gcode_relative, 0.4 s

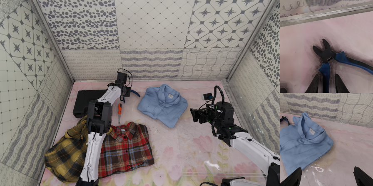R 376 -237 169, 84 22 -49, 26 -97 0, 91. L 618 189 25, 58 -4 -81, -16 -99 -6, 29. Camera -112 77 893, 64 0 -77, -1 -100 -1

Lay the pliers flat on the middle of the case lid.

T1 G91 G1 X0.0 Y0.0 Z0.0 A0.0 B0.0 C0.0 S92.0
T2 G91 G1 X0.0 Y-0.3 Z-0.4 A0.1 B0.2 C-0.3 S29.2
